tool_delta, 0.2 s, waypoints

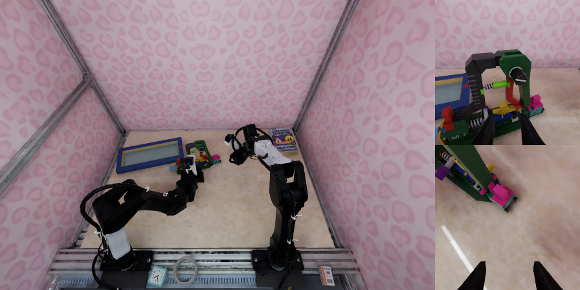R 73 776 561, -45 84 29, 62 6 78, 53. L -119 735 500, 10 13 99, 99 -6 -9, 30. Camera 884, -1 77 64, 100 2 0

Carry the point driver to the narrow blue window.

R500500500500500500501 L488509502521513484499
